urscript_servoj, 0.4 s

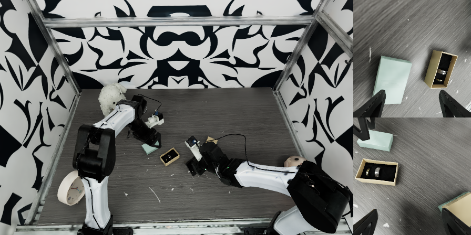R joints 46 91 42 5 8 0, 300 -31 70, 61 42 -68, 64 -76 11, 90. L joints -12 120 92 -61 25 24, 371 148 59, -10 -41 -90, -59 -71 39, 74. Camera -104 56 876, 60 -1 -80, -1 -100 1
servoj([0.8007, 1.5803, 0.7282, 0.0881, 0.1445, -0.0037]) # right
rq_move(2) # right
servoj([-0.2078, 2.0868, 1.6070, -1.0589, 0.4444, 0.4270]) # left
rq_move(47) # left

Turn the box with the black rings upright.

servoj([0.6209, 1.7198, 1.1085, -0.4803, -0.0564, -0.3012]) # right
rq_move(0) # right
servoj([-0.1500, 1.9784, 1.4004, -0.8148, 0.7890, 0.1901]) # left
rq_move(45) # left
